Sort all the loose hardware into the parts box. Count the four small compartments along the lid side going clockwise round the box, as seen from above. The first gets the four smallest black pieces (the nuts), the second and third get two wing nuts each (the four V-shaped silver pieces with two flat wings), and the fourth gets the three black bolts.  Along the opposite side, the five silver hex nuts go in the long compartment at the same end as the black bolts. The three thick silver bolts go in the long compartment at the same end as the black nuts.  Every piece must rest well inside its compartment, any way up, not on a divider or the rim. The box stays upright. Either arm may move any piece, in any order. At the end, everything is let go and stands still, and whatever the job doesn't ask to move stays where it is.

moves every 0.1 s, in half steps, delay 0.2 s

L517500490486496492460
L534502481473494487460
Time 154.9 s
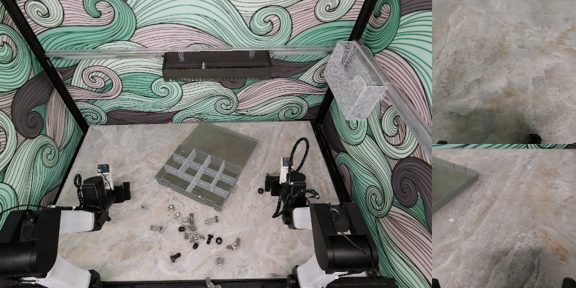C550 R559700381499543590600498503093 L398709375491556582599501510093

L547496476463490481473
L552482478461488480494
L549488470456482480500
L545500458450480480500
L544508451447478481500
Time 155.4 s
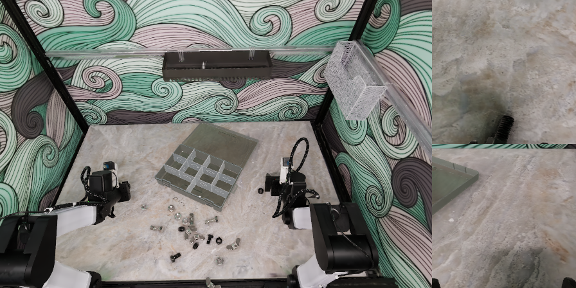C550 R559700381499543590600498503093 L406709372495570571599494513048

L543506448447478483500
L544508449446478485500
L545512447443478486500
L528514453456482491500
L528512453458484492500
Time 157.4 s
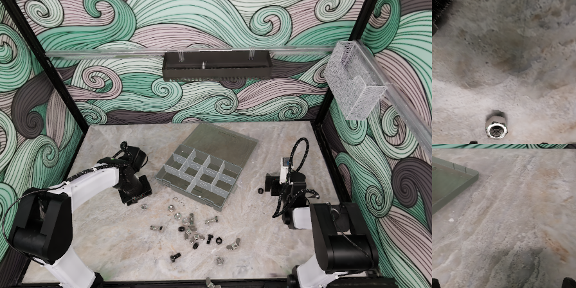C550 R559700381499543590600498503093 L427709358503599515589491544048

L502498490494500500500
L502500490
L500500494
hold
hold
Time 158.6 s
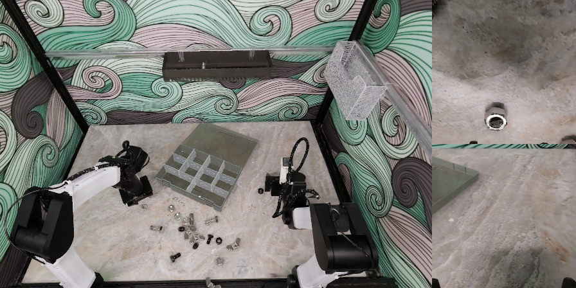C550 R559700381499543590600498503093 L429709356503599510589493545048

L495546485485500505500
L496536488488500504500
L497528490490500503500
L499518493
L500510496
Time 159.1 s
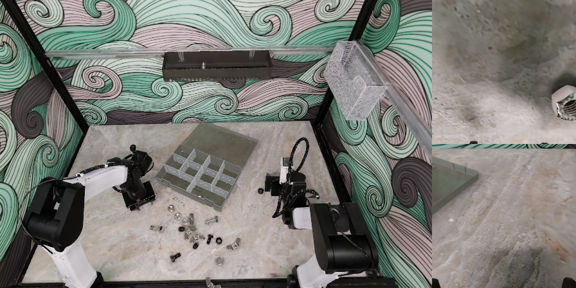C550 R559700381499543590600498503093 L429717354501600500589499545048

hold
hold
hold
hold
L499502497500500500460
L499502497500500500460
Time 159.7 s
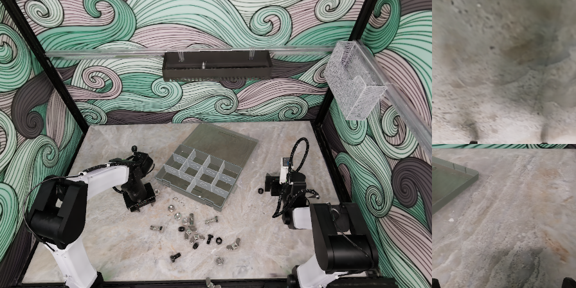C550 R559700381499543590600498503093 L428718353500600498589501545048

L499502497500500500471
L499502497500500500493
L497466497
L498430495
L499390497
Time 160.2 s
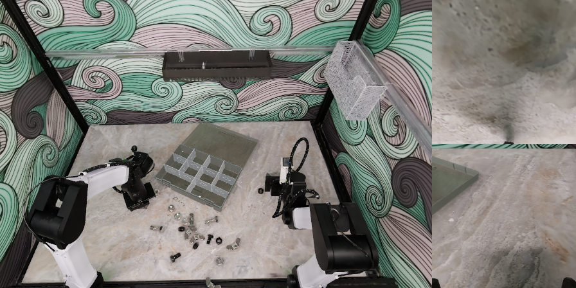C550 R559700381499543590600498503093 L429718353500600499589500545000

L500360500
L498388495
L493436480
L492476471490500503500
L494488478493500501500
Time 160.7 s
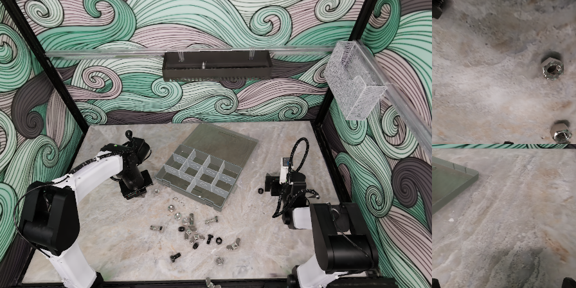C550 R559700381499543590600498503093 L429702356501600502589498545000

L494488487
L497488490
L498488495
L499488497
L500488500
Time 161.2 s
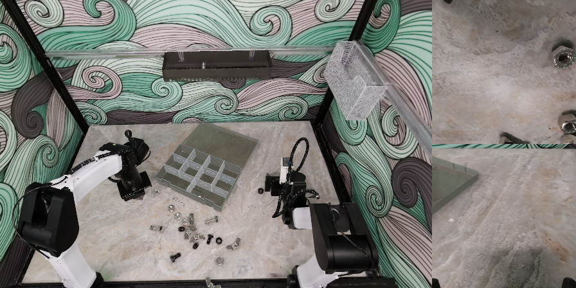C550 R559700381499543590600498503093 L429701353500600497589501545000

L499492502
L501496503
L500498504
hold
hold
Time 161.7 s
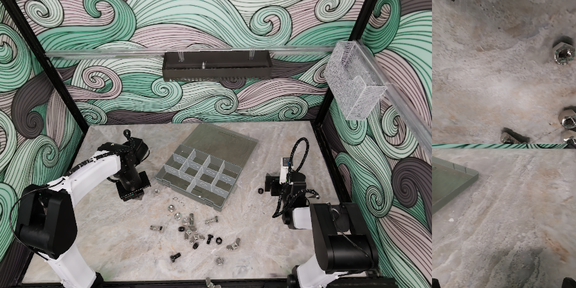C550 R559700381499543590600498503093 L428699353500600498589500545000

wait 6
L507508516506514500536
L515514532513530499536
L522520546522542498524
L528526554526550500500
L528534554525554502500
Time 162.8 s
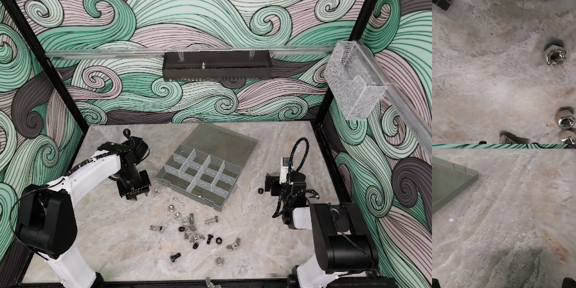C550 R559700381499543590600498503093 L429699355502600502592498539035

L527540552524554503500
L515540536517540507500
L514542534516538509500
L514540534516536509500
L514540534516534509500
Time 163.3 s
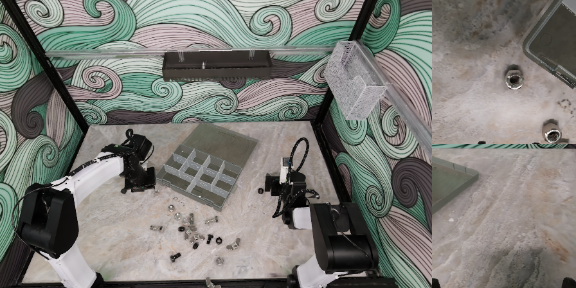C550 R559700381499543590600498503093 L433701364506599516599492512036

L509538525512526507500
L509536521510522508500
L508536518510520508500
L509536521510520508500
L507536520510520508500
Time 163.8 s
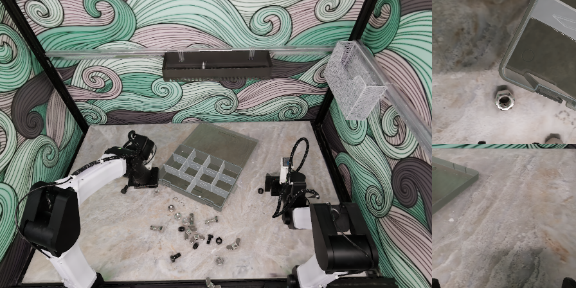C550 R559700381499543590600498503093 L435703369507597523600493496036

L507536520508520507500
L508536518508520507500
L506534513506516507500
L503532508504510506500
L503530503502506505500
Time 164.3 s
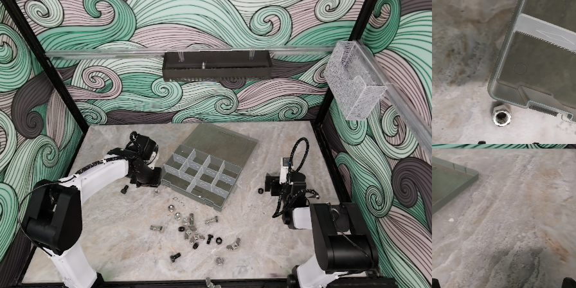C550 R559700381499543590600498503093 L437704373508596528599496485036

L501528503500504504500
L502528501500504504500
L500528500500504504500
L500526500
L499516502
